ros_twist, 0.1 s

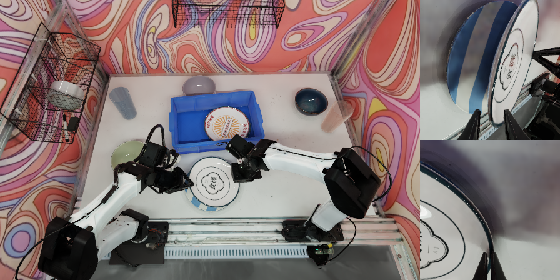R 185 -57 38, 1 19 -98, 13 -97 -19, 3. L 150 133 77, 4 -66 -75, 9 -75 66, 27. Camera -113 47 896, 48 1 -88, -1 -100 -1

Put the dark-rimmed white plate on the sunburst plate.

right_twist: {linear: {x: 0.000, y: 0.000, z: 0.000}, angular: {x: 0.00, y: 0.00, z: 0.00}}
right_gripper: {position: 0.002}
left_twist: {linear: {x: 0.004, y: -0.014, z: -0.020}, angular: {x: 0.00, y: 0.00, z: 0.00}}
left_gripper: {position: 0.028}
